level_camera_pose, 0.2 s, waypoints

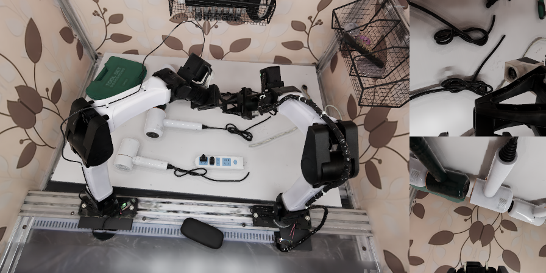R 85 670 475, -83 53 19, -3 29 -96, 27. L 53 650 475, 63 75 21, 78 -60 -19, 38. Camera 833, 1 88 47, 100 -1 0
R521667369417553519497529404027 L513663369563575521578440481038

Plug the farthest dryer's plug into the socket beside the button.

R521668369418554520497530405016 L516664368563575520577440479038
